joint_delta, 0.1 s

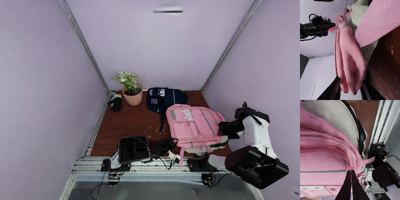R joints -36 76 70 -88 -3 54, 159 -409 170, -3 8 -100, -100 1 3, 0. L joints -79 118 31 84 -19 100, 142 -122 100, 50 -86 -6, 13 15 -98, 32. Camera -51 61 790, 64 1 -77, 0 -100 -1

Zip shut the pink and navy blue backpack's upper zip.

R500498499501500500500 L500501500448500496468
